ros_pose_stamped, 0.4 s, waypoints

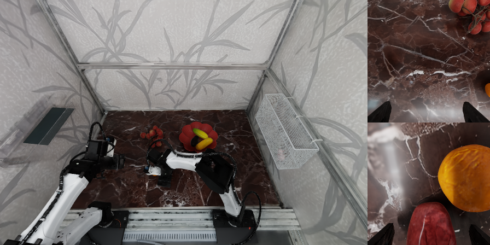R 200 38 25, 2 13 -99, 99 -10 1, 89. L 237 283 168, 56 0 -83, -1 -100 -1, 84. Camera -128 -59 888, 65 -1 -76, 0 -100 1
right_pose: {position: {x: 0.1998, y: 0.0385, z: 0.0253}, orientation: {x: -0.740, y: -0.670, z: -0.049, w: 0.041}}
right_gripper: {position: 0.0890}
left_pose: {position: {x: 0.2375, y: 0.2834, z: 0.1684}, orientation: {x: -0.956, y: 0.004, z: -0.294, w: 0.002}}
left_gripper: {position: 0.0840}

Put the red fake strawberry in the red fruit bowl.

right_pose: {position: {x: 0.1992, y: 0.0381, z: 0.0249}, orientation: {x: -0.738, y: -0.672, z: -0.048, w: 0.041}}
right_gripper: {position: 0.0857}
left_pose: {position: {x: 0.2375, y: 0.2835, z: 0.1683}, orientation: {x: -0.956, y: 0.004, z: -0.294, w: 0.002}}
left_gripper: {position: 0.0847}
